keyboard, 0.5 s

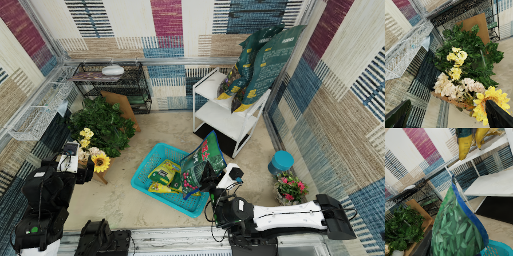R 64 585 295, -15 -6 99, 82 55 16, 34. L -419 543 303, -29 28 91, 87 48 13, 94. Camera 893, -1 78 62, 100 1 0

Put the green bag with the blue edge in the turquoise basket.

R> a2 f15 x34
